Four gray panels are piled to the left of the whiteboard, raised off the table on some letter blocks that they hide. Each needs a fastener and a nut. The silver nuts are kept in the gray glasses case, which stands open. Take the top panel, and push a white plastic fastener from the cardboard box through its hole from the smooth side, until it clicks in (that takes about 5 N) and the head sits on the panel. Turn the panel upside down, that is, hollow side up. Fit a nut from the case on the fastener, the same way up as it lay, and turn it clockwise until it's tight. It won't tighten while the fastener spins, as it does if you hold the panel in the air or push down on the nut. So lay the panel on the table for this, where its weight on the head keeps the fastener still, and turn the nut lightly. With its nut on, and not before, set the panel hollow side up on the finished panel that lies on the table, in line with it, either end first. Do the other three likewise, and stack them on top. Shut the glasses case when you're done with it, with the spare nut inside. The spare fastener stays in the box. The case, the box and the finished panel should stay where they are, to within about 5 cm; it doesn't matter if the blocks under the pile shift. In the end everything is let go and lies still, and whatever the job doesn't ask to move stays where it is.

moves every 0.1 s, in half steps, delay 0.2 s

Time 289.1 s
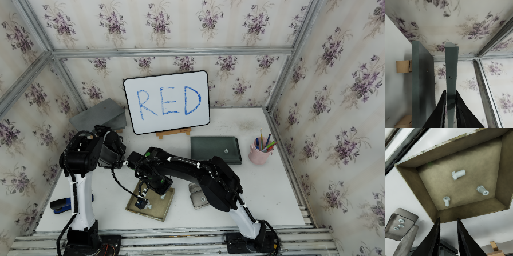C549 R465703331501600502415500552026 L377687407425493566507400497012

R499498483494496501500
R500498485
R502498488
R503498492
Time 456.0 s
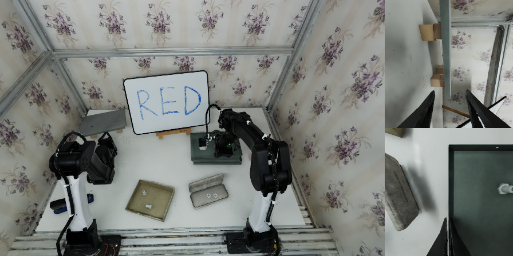C549 R525697370470595497496502600002 L388701404471508595498400508050

R500522504
R500520504
R500522504
R500524504
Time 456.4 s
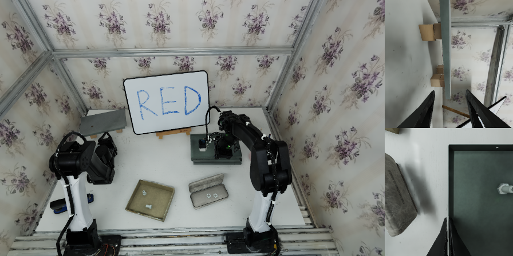C549 R525699370470595498496501600002 L388701404471508595498400508050

R499524503
R499518503
R499514503
R501514502
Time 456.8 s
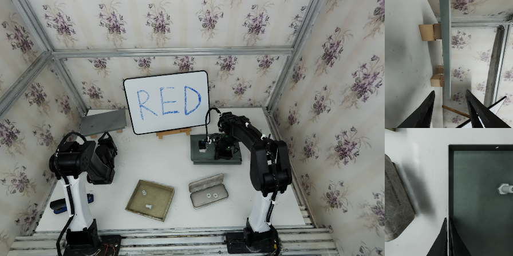C549 R525701370470595499496500600002 L388701404471508595498400508050

R500514500
R500514500
R500514500
R499512498
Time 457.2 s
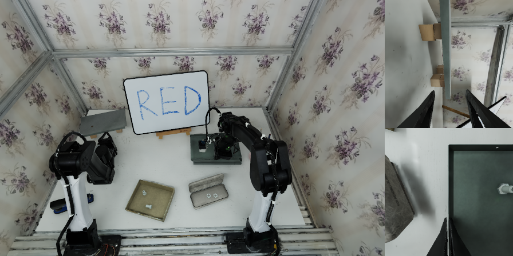C549 R525701370469595500496499600002 L388701404471508595498400508050

R501510497
R501508497
R501508497
R499508498
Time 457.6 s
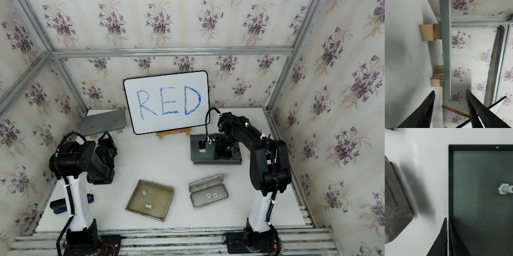C549 R525702370469595499496500600002 L388701404471508595498400508050

R501506497
R502506499
R504504498
R504504498
R506502498
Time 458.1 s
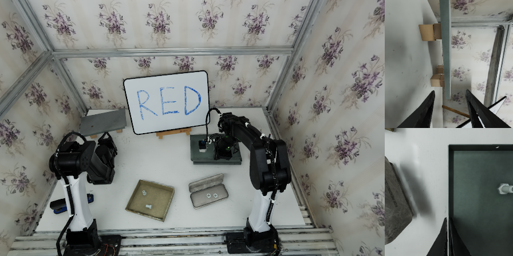C549 R524702371468595499497500600002 L388701404471508595498400508050

R506502498
R504502498
R504502498
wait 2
R502498499499500498527 L494510518498502501500
R500496500499500498527 L490518537496504500500
R497480493496500502518 L485520550
R494464487493500503500 L484522548494502501500
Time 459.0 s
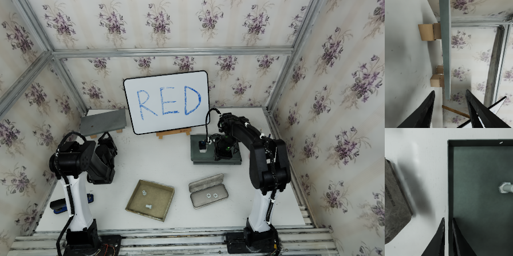C549 R525703371471596498497501600019 L388701405472507596498400507050

R492438482493500503500 L488516542494500501500
R490420476492500501500 L491510539496500502500
R463422466493502499500 L494510527
R440426456496504495500 L497512512
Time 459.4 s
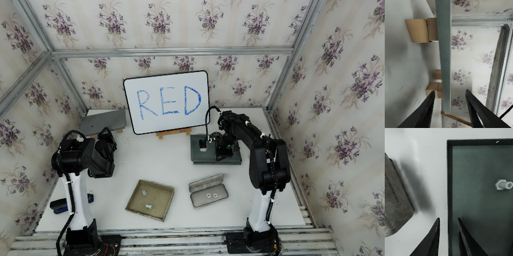C549 R526699371473596498497502600028 L385702413472506596498400506050

R424432450497504493500 L499516503494500501500
R421438449498508494500 L500514500494500501500
R424442450500512496500 L500514500
R425450447500516496500 L500512500
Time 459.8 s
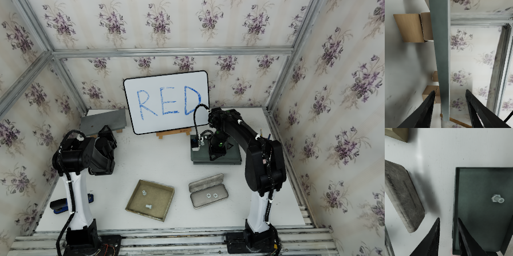C549 R517693367479598495495504600028 L384702416472506596498400506050

R445456458499514498500 L500510500
R445458458502514499500 L500508500
R440464456502514499500 L500504500
R430468449499514498500
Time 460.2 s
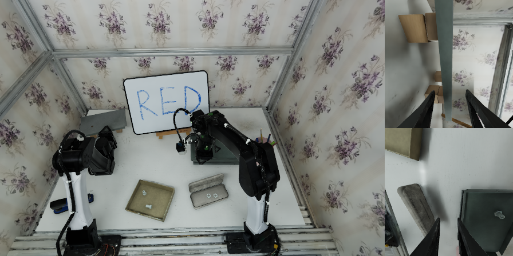C549 R506691361485599495496505600028 L384703416472507596499400507050

R438470457499512503500
R441478458498514501500
R441490454497514497500
R431494447496514495500
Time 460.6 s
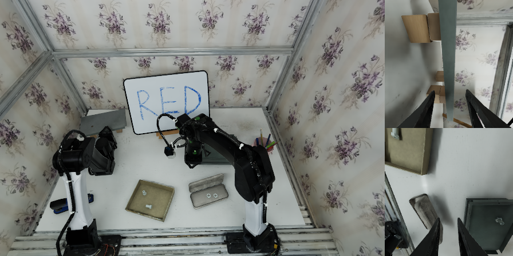C549 R496688355488599497499503600028 L384703416472508596499400508050

R441494454496510500500
R445494452496512500500
R445496452497514497500
R433498446497514497500
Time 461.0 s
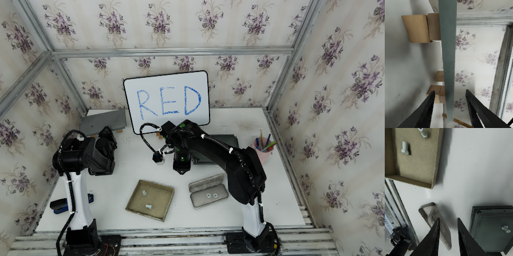C549 R486689347492600498502503600028 L384703416472508596499400508050

R444496450497512499500
R449498448497512499500
R449498446497514499500
R439500444497514497500
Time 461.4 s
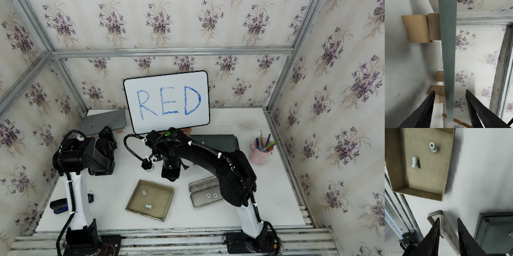C549 R476691340496600499505502600028 L384703416472508596499400508050

R448500450497512499500
R449502448497512499500
R451504447497514499500
R442504446498514501500
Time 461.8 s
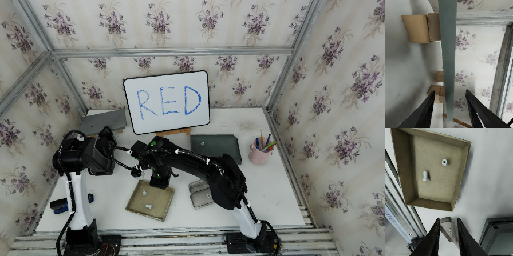C549 R467694332499600500508500600028 L384703416472508596499400508050

R451504451498512501500
R464510457496510502500
R477512466496510502500
R480512474496510502500
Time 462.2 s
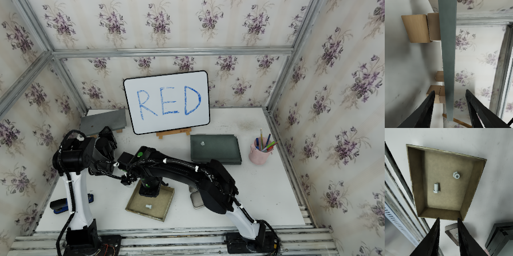C549 R459697325500600501512499599028 L384703416472508596499400508050

R479514476497508503500
R480512478495506504500
R480510478496504506500
R482508479495504504500
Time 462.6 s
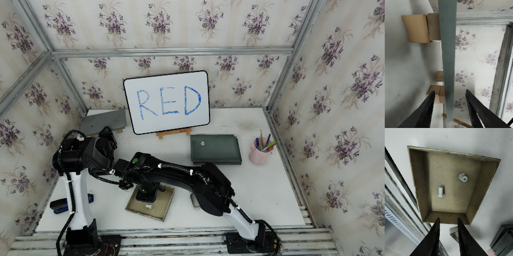C549 R458700322503600501515498599028 L384703416472508596499400508050

R485510480495504504500
R487512480494504502500
R487510480495502504500
R490506482494502502500
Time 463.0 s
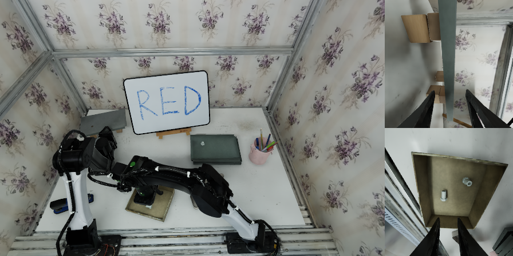C549 R456702321502600501516498599028 L384703416472508596499400508050

R494502485494502502500
R494500487494502502500
R495498489495502504500
R495496489495502504500
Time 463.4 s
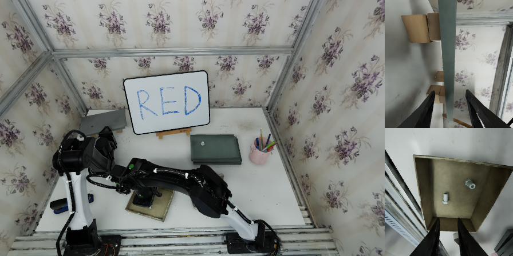C549 R455703320503600501517498599028 L384703416472508596499400508050

R495496489495500504500
R497496488
R498496490
R499496492
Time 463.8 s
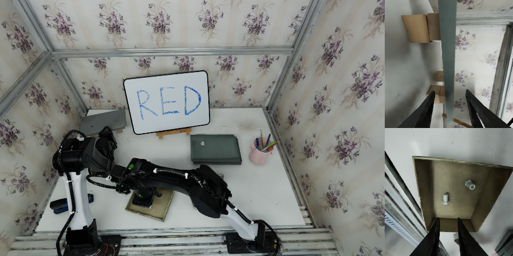C549 R455703320502600502517498599028 L384703416472508596499400508050

R498494494
R498492496
R499492498
R500492500
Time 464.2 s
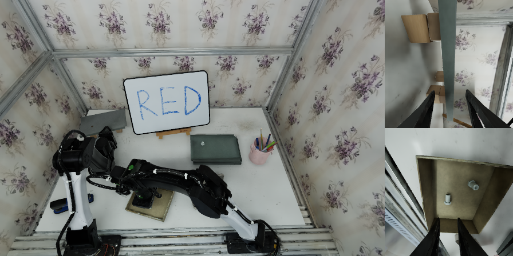C549 R454704319502600500517500599028 L384703416472508596499400508050

R500492500
R500492500
R500492500
R498492501
R498492501
R498494501
hold
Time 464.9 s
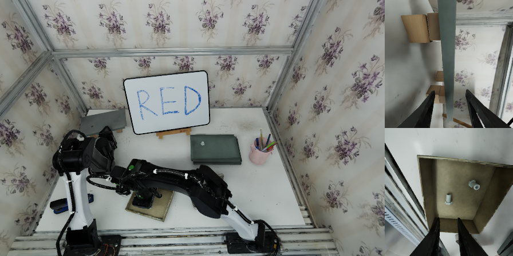C549 R455704319502600499517500599028 L384703416472508596499400508050

hold
hold
hold
R488518503502510504500 L500500500500500500460
R480536504503518507500 L498500501500500500460
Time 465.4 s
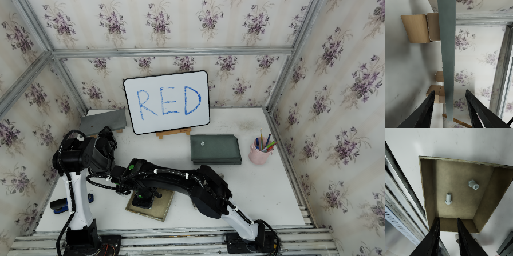C549 R454703319501600500517500599028 L384703416472508596499400508050

R482556503502518506500 L501480502507500501469
R490564502501512502500 L501464502512500502487
R491556504501508502500 L501460502514500503488
R497550503499506498500 L501448502517500504488
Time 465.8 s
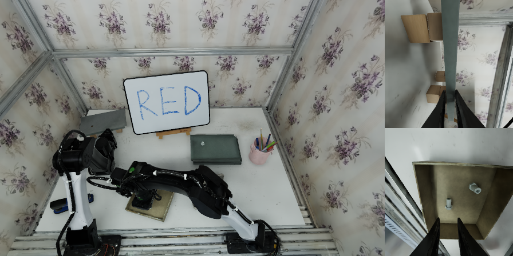C549 R453707318499600500523500597028 L384703416472508596499400508014

R503548501498504494500 L501438502519500505490
R508546499497502493500 L500430500522500506490
R512548497496502491500 L501428502522500506490
R512544497496502491500 L501424502525500507490
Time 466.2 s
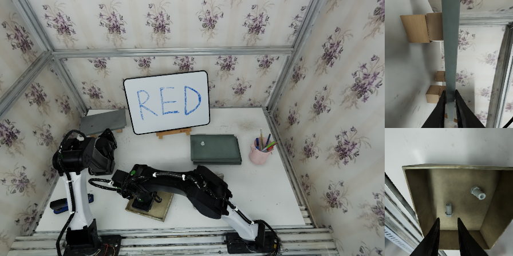C549 R452710319497600501525500597028 L384703416472508596499400508014

R508538499497502493500 L501418502525500507490
R506536499497500493500 L501412502527500508490
R506534499497500493500 L501408502527500508490
R508534499497500493500 L501404502529500507490
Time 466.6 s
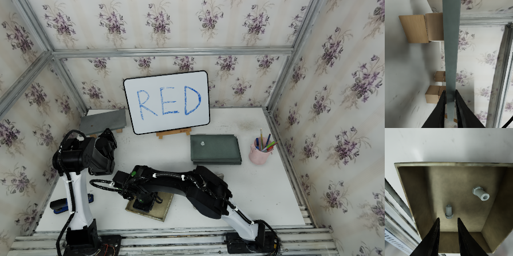C549 R453712318498600501525500597028 L384703416472507596499400507014

R508534499497500493500 L501404502529500507490
R508532499497500493500 L501406502529500507490
R506526499497500493500 L501406502529500507490
R504512500 L501406502528500505490
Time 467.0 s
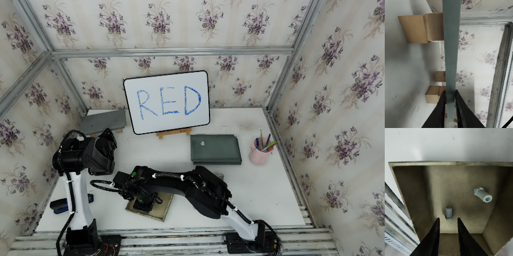C549 R453714318499600500525500597028 L384703416472507596500400508014

L501406502528500505490
R498494501 L501410502528502505490
R498494501 L500428500524500505490
R496494502 L501458497514500503490
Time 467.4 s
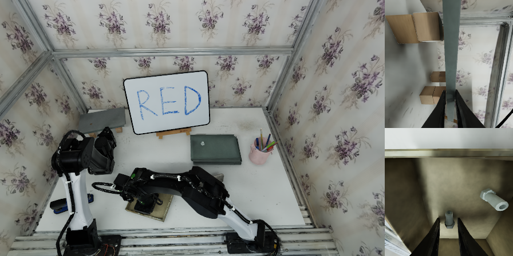C549 R454717318501600499525500597028 L384698416472503596501400503014

R496494502 L499488498
R496494502
R496494502 L500508500
R496494502 L500508500
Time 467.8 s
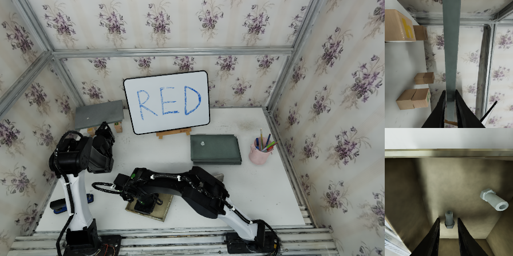C549 R454717318501600499525500597028 L384690416472493596503400494014

R496494502 L500508500
R496496502 L500508500
L500508500
L500508500
L500508500
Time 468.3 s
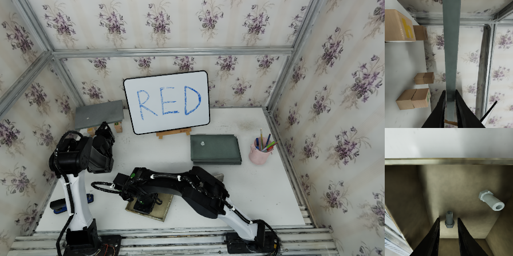C549 R453716318500600499525500597028 L384690416472493596503400494014

L500508500
L500508500
L500508500
L500508500
L500508500
L500506500
L500506500
L500504500
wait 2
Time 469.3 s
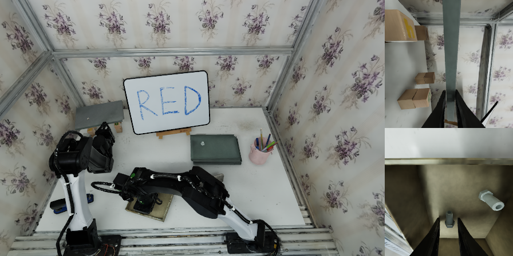C549 R453716318501600499525500597028 L384690416472494596503400495014

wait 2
R500500500502500499472
R500500500502500499472
R500500500502500499486
R501500502502502499486
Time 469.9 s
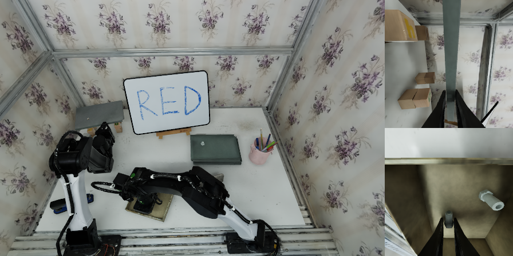C549 R453716318501600499525500597015 L384690416472494596503400495014

R501500502500502500486
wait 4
R506466498499490498490
R510430498498482496490
R502432499499466498490
R500450500501454502490
R507474497500446500490
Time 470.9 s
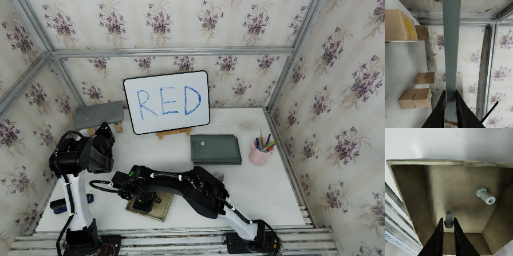C549 R453713318501600499523501597015 L384690416472494596503400495014

R509486496499442498490
R506484498500440500490
R502482499501438502490
R500482500501436502490
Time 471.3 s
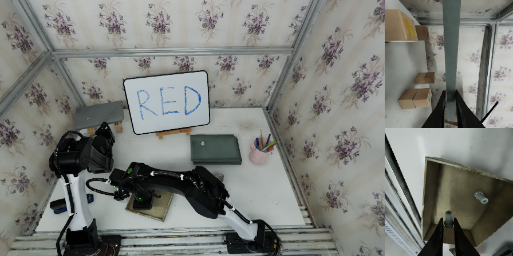C549 R453708318501600499498501600016 L384690416472494596503400495014

R500484500501436502490
R500484500501436502490
R500486500501438502490
R500486500501438502490
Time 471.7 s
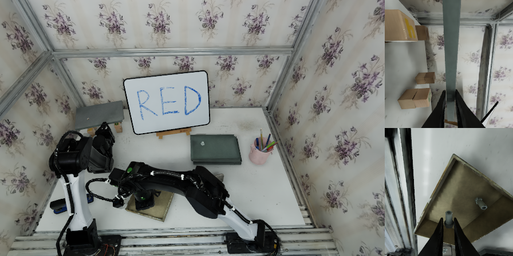C549 R453707319501600499470501595016 L384691416472495596503400495014

R500486500501438502490
R500488500501436502490
R502488499500436500490
R502488499500436500490
